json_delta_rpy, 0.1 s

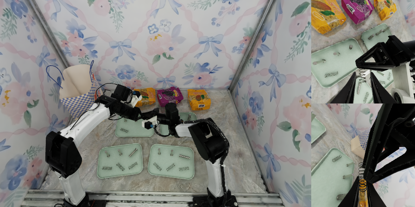R 421 28 152, 31 94 -13, 51 -5 86, 17. L 401 44 181, 28 -48 -83, -49 -81 31, 32. Camera -103 -56 878, 64 1 -76, -3 -100 -3

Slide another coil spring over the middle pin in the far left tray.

{"right": {"rotation": {"roll": 2.2, "pitch": 6.6, "yaw": -0.6}, "grip": 0.00}, "left": {"position": {"x": 2.8, "y": -0.5, "z": 0.7}, "grip": 0.35}}
